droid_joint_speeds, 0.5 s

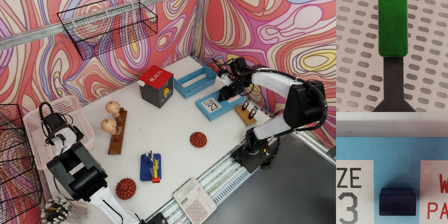R joints -18 75 51 -46 -4 -13, 270 -384 98, 34 -4 -94, -9 -100 1, 60. L joints 7 129 99 -31 -3 -5, 541 386 42, 48 11 -87, 24 -97 0, 37. Camera -49 218 805, 48 -33 -81, -59 -81 -1

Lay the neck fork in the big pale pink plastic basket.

[0.00, 0.03, -0.02, 0.08, -0.01, 0.00, 0.35, 0.00, 0.01, 0.00, 0.00, 0.00, 0.00, 1.00]
